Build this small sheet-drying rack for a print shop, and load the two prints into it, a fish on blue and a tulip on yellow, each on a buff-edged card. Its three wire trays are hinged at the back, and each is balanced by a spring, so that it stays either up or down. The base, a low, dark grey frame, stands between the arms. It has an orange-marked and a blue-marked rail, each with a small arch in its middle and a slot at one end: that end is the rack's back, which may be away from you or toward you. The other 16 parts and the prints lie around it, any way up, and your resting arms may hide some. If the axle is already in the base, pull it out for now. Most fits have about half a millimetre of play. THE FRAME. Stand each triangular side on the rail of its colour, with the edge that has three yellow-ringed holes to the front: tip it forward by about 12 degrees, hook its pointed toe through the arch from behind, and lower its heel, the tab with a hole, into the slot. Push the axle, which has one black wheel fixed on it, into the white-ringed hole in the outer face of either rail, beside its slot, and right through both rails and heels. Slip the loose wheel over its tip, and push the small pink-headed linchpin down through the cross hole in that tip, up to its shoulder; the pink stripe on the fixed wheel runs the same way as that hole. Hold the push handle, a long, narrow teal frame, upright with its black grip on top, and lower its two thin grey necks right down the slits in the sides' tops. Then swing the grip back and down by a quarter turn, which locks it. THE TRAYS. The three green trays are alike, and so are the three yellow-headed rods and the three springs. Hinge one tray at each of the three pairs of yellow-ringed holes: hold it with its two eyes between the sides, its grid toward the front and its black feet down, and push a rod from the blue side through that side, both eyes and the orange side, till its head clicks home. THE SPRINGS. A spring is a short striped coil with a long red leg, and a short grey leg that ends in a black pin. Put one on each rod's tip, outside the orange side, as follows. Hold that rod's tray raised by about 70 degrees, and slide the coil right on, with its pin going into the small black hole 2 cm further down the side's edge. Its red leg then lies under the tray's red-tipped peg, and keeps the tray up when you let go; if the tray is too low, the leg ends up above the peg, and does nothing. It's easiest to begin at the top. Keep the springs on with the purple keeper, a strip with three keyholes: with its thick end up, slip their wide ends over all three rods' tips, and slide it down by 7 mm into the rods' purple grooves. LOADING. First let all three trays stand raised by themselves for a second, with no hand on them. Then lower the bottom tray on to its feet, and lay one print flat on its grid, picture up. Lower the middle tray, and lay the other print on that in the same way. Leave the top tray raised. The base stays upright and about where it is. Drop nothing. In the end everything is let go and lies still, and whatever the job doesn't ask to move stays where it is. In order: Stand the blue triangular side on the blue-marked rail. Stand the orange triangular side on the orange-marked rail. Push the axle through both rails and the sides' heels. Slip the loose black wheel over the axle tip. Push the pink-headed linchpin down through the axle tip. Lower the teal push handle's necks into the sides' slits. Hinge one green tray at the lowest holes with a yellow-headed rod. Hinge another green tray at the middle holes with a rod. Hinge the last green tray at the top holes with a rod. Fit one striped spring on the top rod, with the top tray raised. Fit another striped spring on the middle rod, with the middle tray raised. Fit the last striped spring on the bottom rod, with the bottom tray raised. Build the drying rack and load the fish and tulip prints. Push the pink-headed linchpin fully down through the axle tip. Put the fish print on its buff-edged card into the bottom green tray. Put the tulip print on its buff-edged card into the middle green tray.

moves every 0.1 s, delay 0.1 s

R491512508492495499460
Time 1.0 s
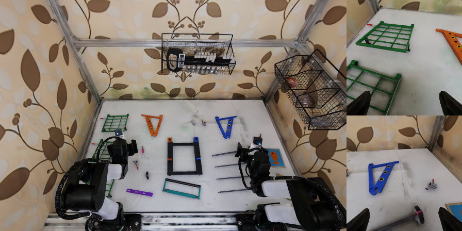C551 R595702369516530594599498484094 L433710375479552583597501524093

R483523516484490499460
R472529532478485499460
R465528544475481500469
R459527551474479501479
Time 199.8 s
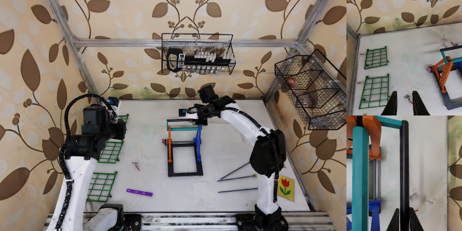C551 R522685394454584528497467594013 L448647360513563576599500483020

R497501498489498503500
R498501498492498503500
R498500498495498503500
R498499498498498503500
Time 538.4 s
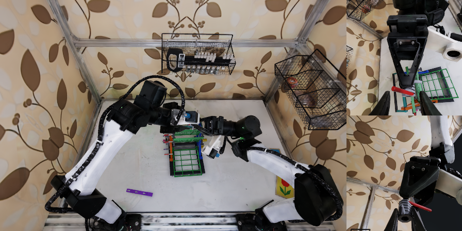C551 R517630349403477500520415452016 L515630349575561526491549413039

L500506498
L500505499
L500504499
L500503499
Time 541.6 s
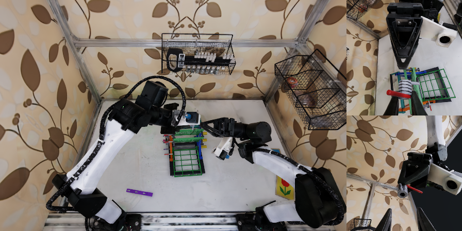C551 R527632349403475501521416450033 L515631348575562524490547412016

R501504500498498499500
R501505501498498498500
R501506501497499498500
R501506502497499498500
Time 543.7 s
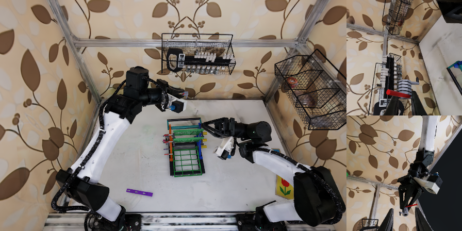C551 R527636352402479504518409463022 L507616379585525547488595471016

R474484528455510502500 L474525547521501499490
R471488524453512501500 L479552537505500499490
R472497520453513500500 L481563530496499499490
R472517514452514496500 L482565519494499498490
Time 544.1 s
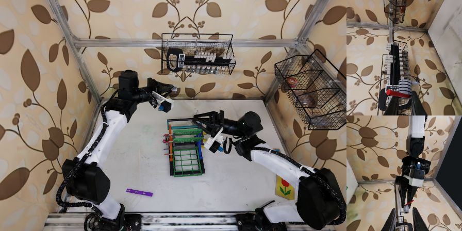C551 R515635358403487521515402510021 L497636392584524549487596476016

R474531511453516494500 L482563513493499497490
R477542504454517490500 L480563507493499496490
R481547499456519488500 L479563504492499496490
R488551491459521484500 L478564497491499495490
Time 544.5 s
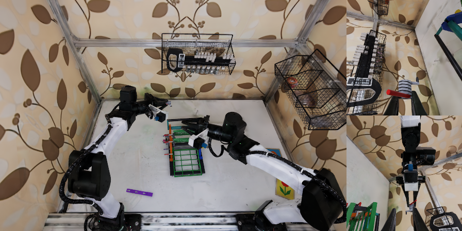C551 R507650357406511533507413548021 L491658394583528548489593465016

R493554485461522481500 L478563492491499495490
R503557478465524477500 L478562484491499494490
R511557473469525475500 L479561480491499494490
R521554468475525472500 L479558473490498494490
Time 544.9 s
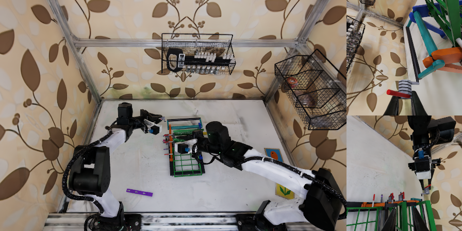C551 R505671349422548540499436577021 L483681388583532545493587451016

R528550465480525470500 L480556469490498493490
R531541467488523471500 L481552464489497493490
R532535469493521473500 L482549461489497493490
R530535475498517477500 L490539465490496494490
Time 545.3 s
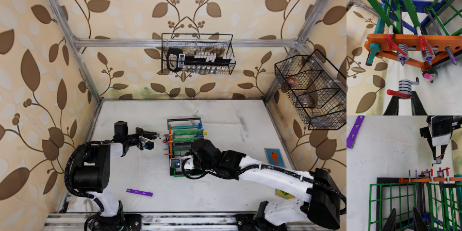C551 R512687336450576541496450587021 L476701375583535544500578438016

R526537479501513480500 L497531470491495494490
R521537484503508485500 L510517482494497496490
R516537485503505487500 L518508492496498497490
R509530494502502492500 L516502498498500499490
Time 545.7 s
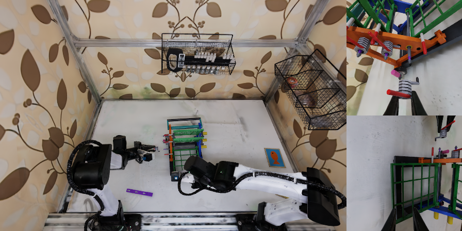C551 R520700329470584545493451587021 L478710366584535542505572431016

R501524502500501496500 L509504498498500500490
R497513506 L501506498
R494504505 L498506499498498501490
R494497504502500503500 L498506499498498501490
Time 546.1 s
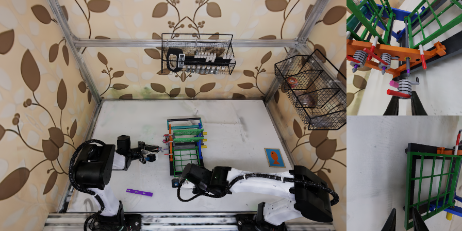C551 R521707328475586545491452587021 L481709366585534541504572431016

R495497502502499503500 L498506499498498501490
R496497502 L498506499
R497498502 L498506499498498501490
R497497501 L498505500
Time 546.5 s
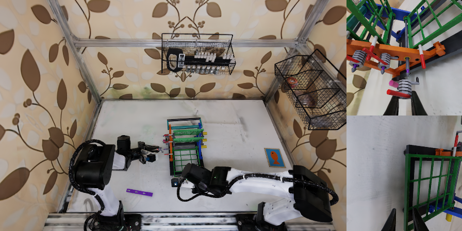C551 R520706328473585545491451587021 L481710366584535541504572430016

R498497501 L499504500
R499498501
hold
hold
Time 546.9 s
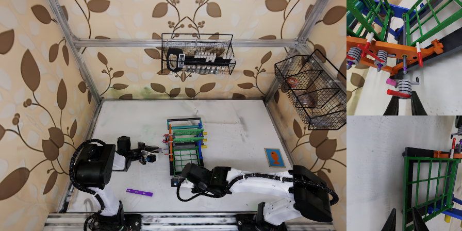C551 R520706329473585546491451586021 L480711366584536541504571430016

hold
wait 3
R496499503501501503500
R492500506502501505500
R490505509502501506500
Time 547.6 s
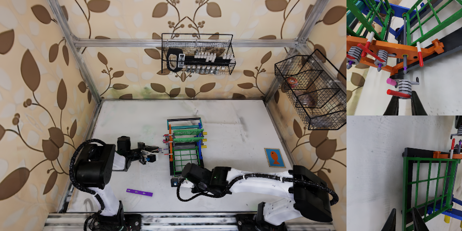C551 R519706329471584546492450586021 L480711366584536542505571430016

R490510511502501505500
R491515510500500502500
R492520508
R494519505498500499500
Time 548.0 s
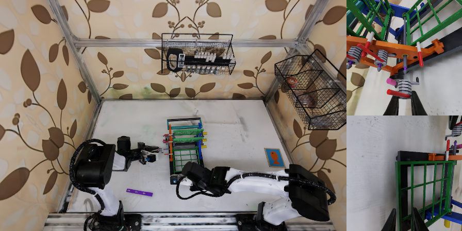C551 R518709333470582548495448585021 L480711366584536542505571430016

R496517503498500499500
R498512502498500499490
R499509500498499499490
R500508498498499498494
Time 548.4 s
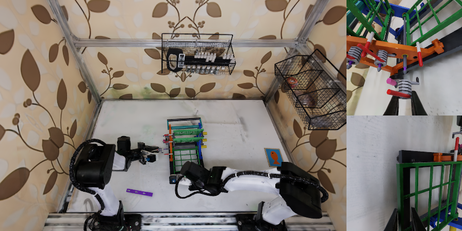C551 R517712333470583547494449586012 L480711366584536542505571430016

R501507499
R503504498497500496500
R505502497496500495500
R506496496495499495500
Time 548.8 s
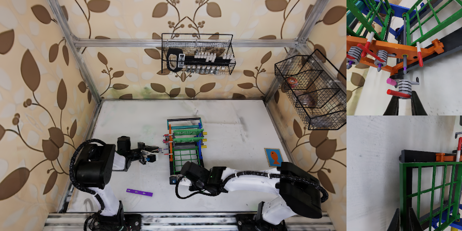C551 R519713333472584546493450587011 L480711366584536542505571430016

R504488496494499496500
R501480498494499497500
R500474499493498498500
R499472500494498499500
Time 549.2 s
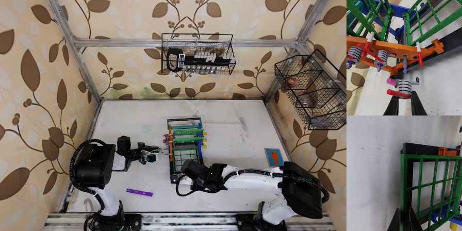C551 R520708333475588541491455589011 L480711366584536542505571430016

R499470502494498500500
R498470505495499500500
R498469507495499500500
R498470510496499500500
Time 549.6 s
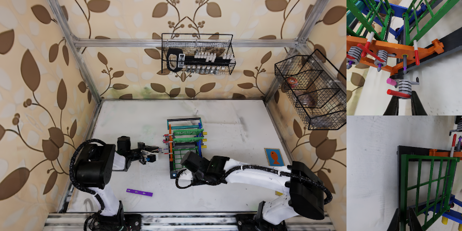C551 R520701334475590537490460591011 L480711366584536542505571430016

R497471512496499501500
R497473514496499500500
R497475515496499500500
R497480515495498499500
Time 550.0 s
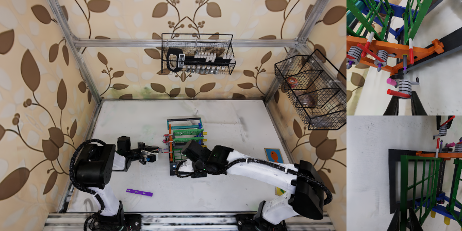C551 R519691339473590535492462592011 L480711366584536542505571430016

R498484513494498498500
R498487513493497497500
R498487514493497498500
R498488515493497498500
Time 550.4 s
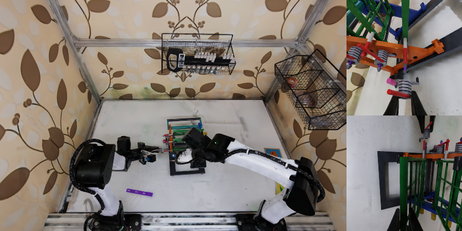C551 R518685345473591532492464593011 L480711366584536542505571430016

R498490515493498498500
R498491515493498498500
R497493515492498498500
R497494514493498498500
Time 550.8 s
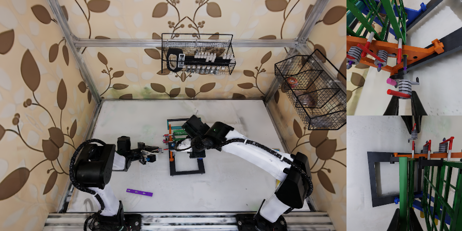C551 R518680352474592530493467594011 L480711366584536542505571430016

R496496514494498499500
R496497512495499500500
R495497513497500501500
R495499508
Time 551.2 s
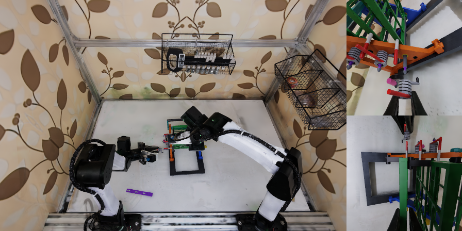C551 R517678357474593528493470595011 L480711366584536542505571430016

R495501504
R496502500
R496502500
R496502500
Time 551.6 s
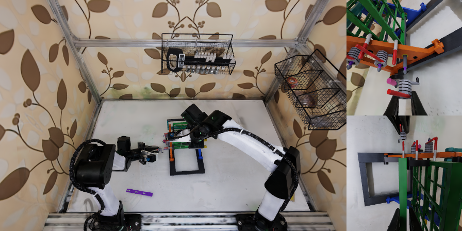C551 R517678358474592528493469595011 L480711366584536542505571430016

R496502500
R496502500
R497501500
hold
